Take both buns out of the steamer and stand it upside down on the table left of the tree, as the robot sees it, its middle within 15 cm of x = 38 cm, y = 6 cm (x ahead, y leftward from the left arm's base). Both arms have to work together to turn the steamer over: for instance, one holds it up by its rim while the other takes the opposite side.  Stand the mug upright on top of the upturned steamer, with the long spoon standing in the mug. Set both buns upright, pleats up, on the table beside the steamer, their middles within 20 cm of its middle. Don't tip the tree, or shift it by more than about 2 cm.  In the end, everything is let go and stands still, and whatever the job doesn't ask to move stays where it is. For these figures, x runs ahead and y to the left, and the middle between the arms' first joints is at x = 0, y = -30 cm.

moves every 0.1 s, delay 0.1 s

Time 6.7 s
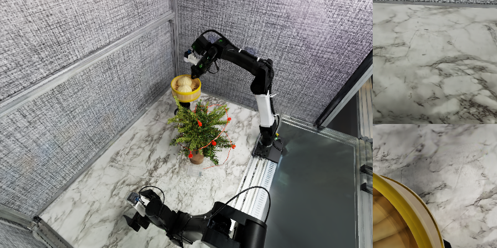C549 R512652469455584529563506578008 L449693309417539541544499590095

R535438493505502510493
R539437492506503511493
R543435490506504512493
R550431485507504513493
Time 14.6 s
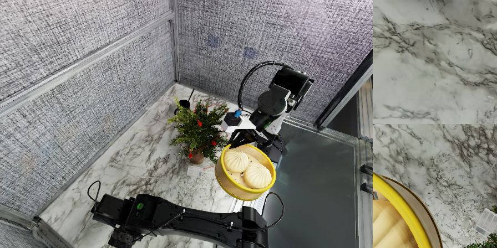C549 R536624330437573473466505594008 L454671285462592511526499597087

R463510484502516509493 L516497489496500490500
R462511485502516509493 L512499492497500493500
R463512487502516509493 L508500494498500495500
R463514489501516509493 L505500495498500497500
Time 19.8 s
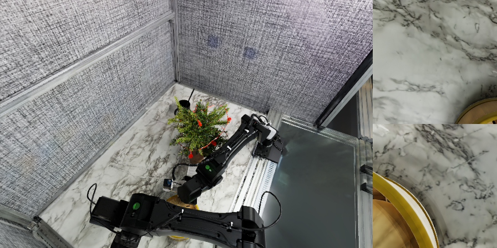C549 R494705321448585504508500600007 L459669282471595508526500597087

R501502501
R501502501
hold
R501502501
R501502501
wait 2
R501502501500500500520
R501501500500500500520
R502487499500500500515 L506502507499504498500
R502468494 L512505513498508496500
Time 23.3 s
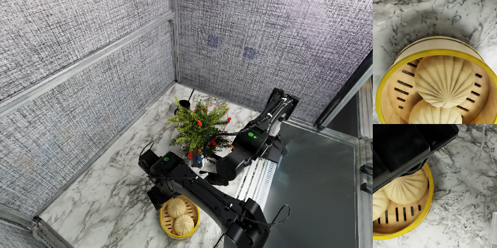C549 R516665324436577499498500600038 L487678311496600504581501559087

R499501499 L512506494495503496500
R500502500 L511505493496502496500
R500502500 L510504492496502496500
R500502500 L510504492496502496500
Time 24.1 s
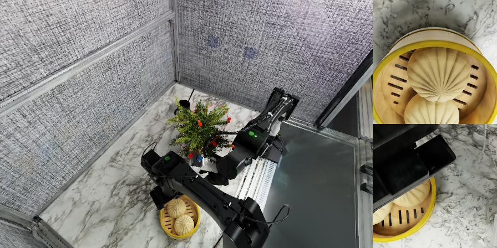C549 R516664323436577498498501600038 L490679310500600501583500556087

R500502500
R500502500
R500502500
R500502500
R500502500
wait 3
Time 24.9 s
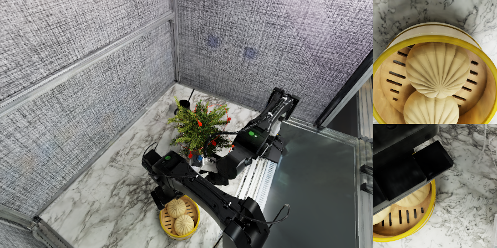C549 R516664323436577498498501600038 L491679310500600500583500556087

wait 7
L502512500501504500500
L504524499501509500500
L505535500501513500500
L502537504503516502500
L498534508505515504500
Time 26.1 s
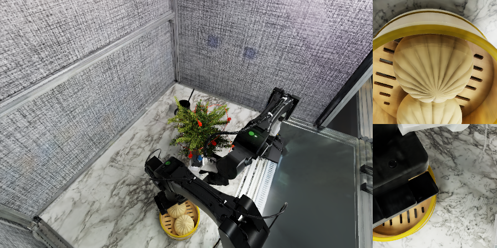C549 R516664323436577498498502600038 L494689307505600495587498550087

L496533509506513505500
L494529510506509505500
L493526511506506505500
L492522511505504504500
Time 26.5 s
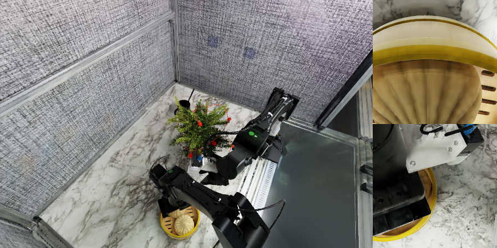C549 R516664323436577498498502600038 L495700307504600496592498540087

L492521510504502503500
L493517509504501503500
L495514508504501503500
L495507507503501502495
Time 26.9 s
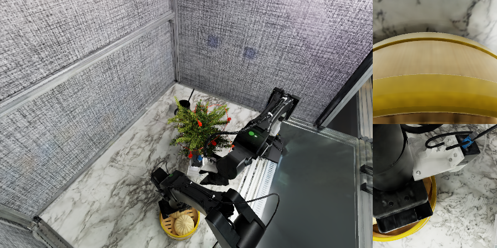C549 R516664323436577498498502600038 L495707307503600497592499538087

L496503507503501502495
L496500506502501501490
L497499505502501501490
L498499504502501501490
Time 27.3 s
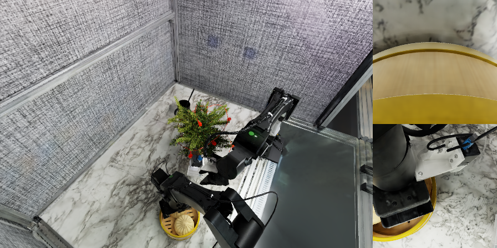C549 R516664323436577498498502600038 L494709308502600498592499538079

L498499504502501501490
L498499504502501501490
L499499503501500501490
L499499502501500501495
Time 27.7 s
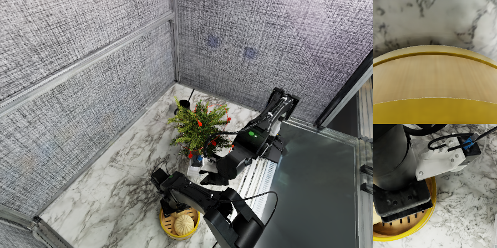C549 R516664323436577498498502600038 L494709308501600499593499537068

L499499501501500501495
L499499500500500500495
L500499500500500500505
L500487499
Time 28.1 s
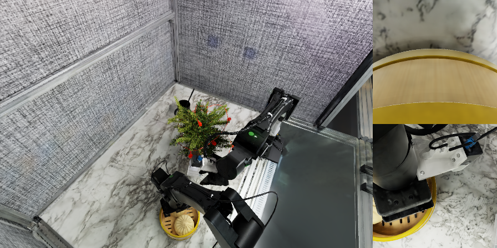C549 R516664323436577498498501600038 L493709309501600499593500537068

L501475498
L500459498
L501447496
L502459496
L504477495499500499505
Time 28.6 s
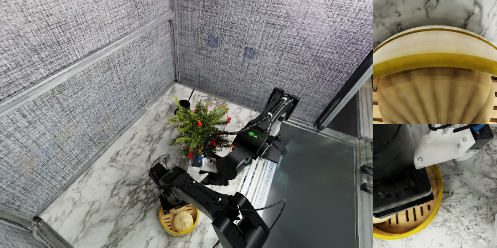C549 R516664323436577498498501600038 L492698310498600501593501537063

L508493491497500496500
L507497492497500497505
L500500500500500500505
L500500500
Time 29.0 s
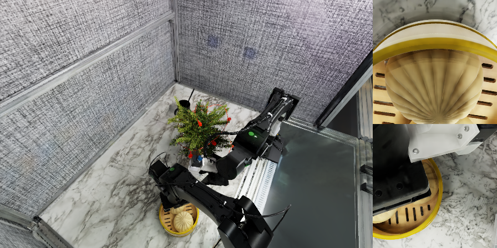C549 R516664323436577498498501600038 L493695309499600501593501536057

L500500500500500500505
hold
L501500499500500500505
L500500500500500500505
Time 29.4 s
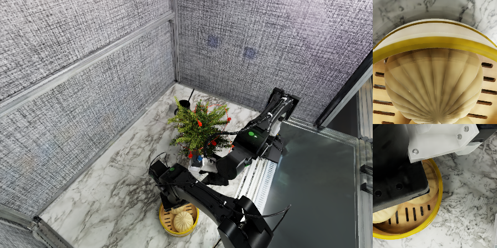C549 R516664323436577498498501600038 L493695309499600500593501536050

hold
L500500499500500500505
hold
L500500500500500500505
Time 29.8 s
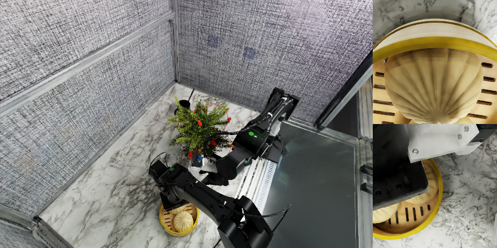C549 R516664323436577498498501600038 L493695309499600500593501536044

L500500500500500500505
hold
L500500500500500500505
hold
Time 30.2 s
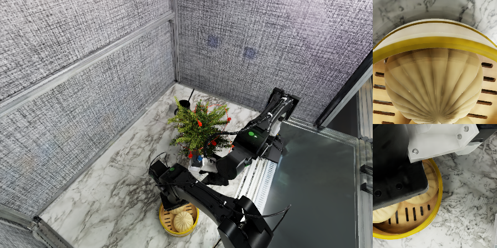C549 R516664323436577498498501600038 L493695309499600500593501536038

L500500500500500500505
L500500500500500500505
hold
L500500500500500500505
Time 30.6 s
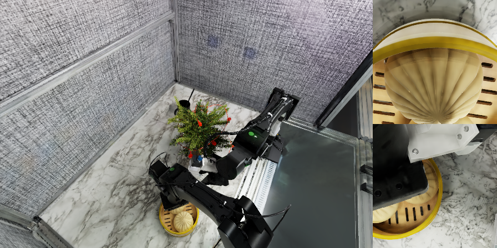C549 R516664323436577498498501600038 L493695309499600500593501536032

hold
L500500500500500500505
L500500500500500500505
hold
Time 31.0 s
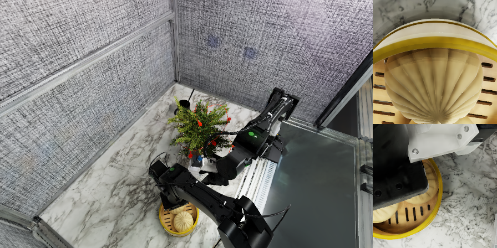C549 R516664323436577498498501600038 L493695309499600500593501536025

L500500500500500500505
hold
L500500500500500500505
L500500500500500500505
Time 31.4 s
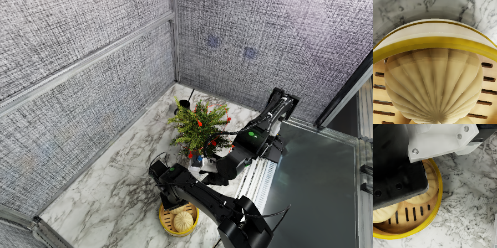C549 R516664323436577498498501600038 L493695309499600500593501536019

hold
L500500500500500500505
hold
L500500500500500500505
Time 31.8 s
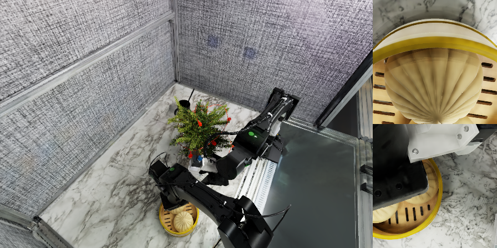C549 R516664323436577498498501600038 L493695309499600500593501536012

L500500500500500500505
hold
L500500500500500500505
hold
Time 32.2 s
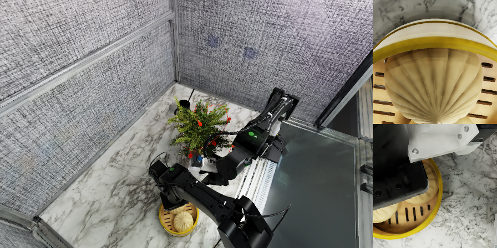C549 R516664323436577498498501600038 L493695309499600500593501536006

L500500500500500500505
L500500500500500500505
hold
L500500500500500500505
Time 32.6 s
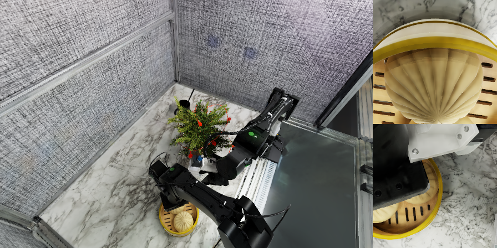C549 R516664323436577498498501600038 L493695309499600500593501536000

hold
L500500500500500500540
L500500500500500500540
L500500500500500500540
L500500500500500500540
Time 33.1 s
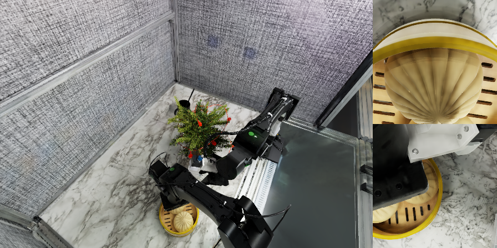C549 R516664323436577498498501600038 L493695309499600500593501536044

L500500500500500500540
L500500500500500500521
L500500500500500500505
hold
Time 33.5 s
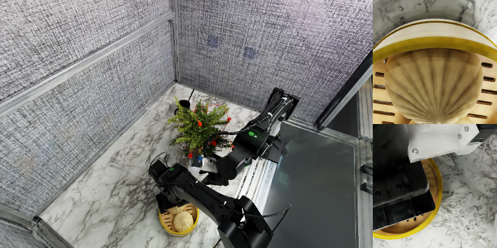C549 R516664323436577498498501600038 L493695309499600500593501536087

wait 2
L499503506499499499500
L497505513498498499500
L496515513498497499500
L495522511499497499500
L496524507501497500500
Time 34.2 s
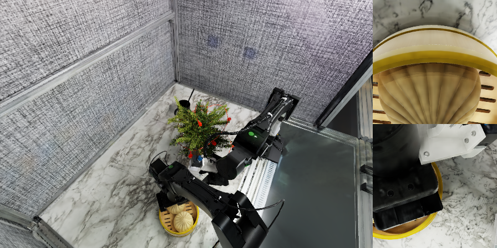C549 R516664323436577498498501600038 L493697311501600499593500536087

L497526504501497500500
L498524503
L497522504
L497518504
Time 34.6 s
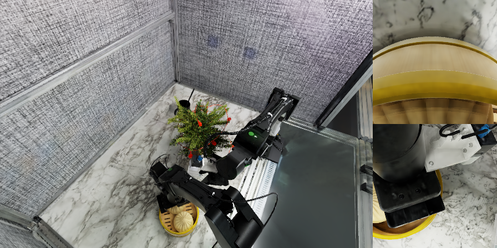C549 R516664323436577498498501600038 L493704311501600498593499537087

L497516504
L498511504
L499508503
L500506502500498500495
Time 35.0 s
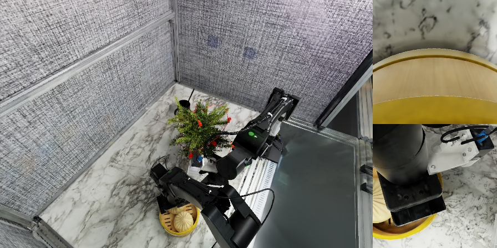C549 R516664323436577498498501600038 L492707312501600499593500537087

L500505501500498500495
L500505501500498500490
L500505500499498500490
L500504500499498499490
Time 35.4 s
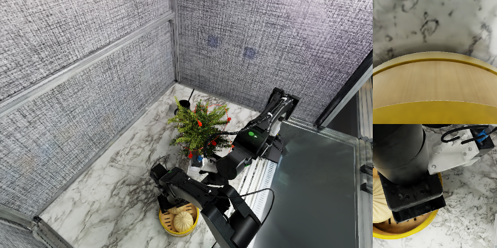C549 R516664323436577498498501600038 L492708312500600500593500537078

L501503500499499499490
L501502500500499500490
L500501500500500500490
L500501500500500500490
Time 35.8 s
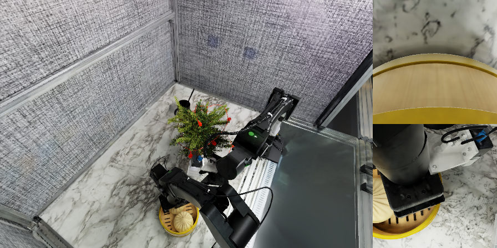C549 R516664323436577498498501600038 L492708312500600499592500539068

L500501500500500500495
L500501500500500500495
L500501500500500500495
L500501500500500500505
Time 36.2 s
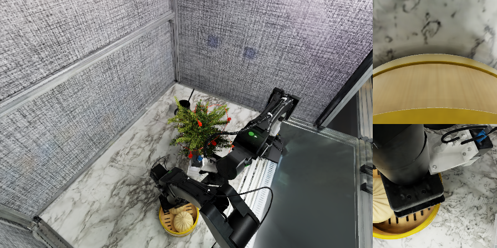C549 R516664323436577498498501600038 L492709312500600499592500539067

L501494500
L501488499
L501478499
L500467500
L500457499
L500450499
L501461497
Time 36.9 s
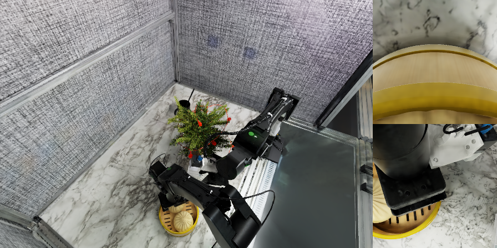C549 R516664323436577498498501600038 L491703313501600499592500539067

L502473497
L503485496
L502488497
L500488499
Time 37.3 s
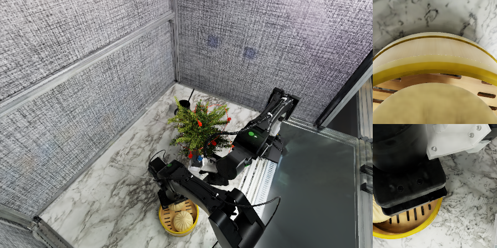C549 R516664323436577498498501600038 L492697312501600498592500539068

L499488499
L499489500
L499491500
L499496501
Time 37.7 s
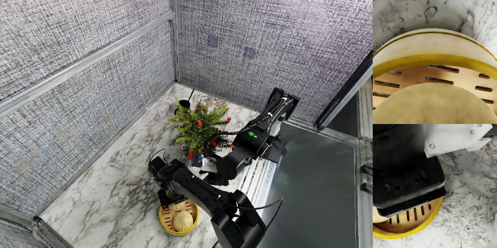C549 R516664323436577498498501600038 L492695312500600499592500539068

L500499500
hold
hold
L484501501500495500500
L469500502500489500500
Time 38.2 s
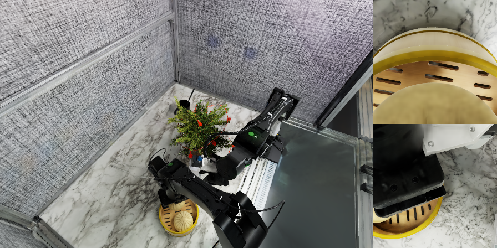C549 R516664323436577498498501600038 L492694312500600499592500539068

L471502501500489500500
L468505500499487499500
L467506501499486499500
L458505502499483499500
